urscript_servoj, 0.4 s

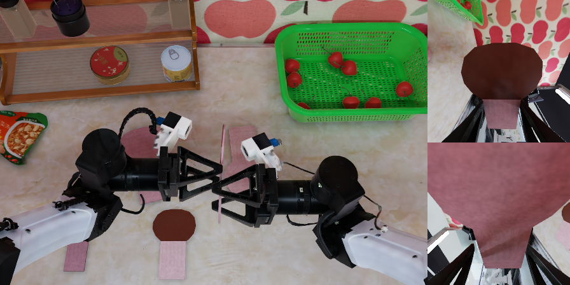R joints 28 88 31 58 -62 90, 236 -9 220, 0 100 0, 1 0 -100, 81. L joints -26 95 40 52 64 -84, 278 1 218, 0 -100 -2, -6 -2 100, 57. Camera 0 1 848, 48 0 -88, -1 -100 0
servoj([0.4839, 1.5354, 0.5333, 1.0189, -1.0785, 1.5685]) # right
rq_move(34) # right
servoj([-0.4465, 1.6593, 0.7047, 0.9026, 1.1181, -1.4607]) # left
rq_move(100) # left

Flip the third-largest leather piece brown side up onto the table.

servoj([0.3770, 1.4858, 0.4946, 0.9820, -1.1654, 1.5335]) # right
rq_move(33) # right
servoj([-0.3984, 1.6142, 0.6763, 0.8332, 1.1393, -1.4417]) # left
rq_move(128) # left
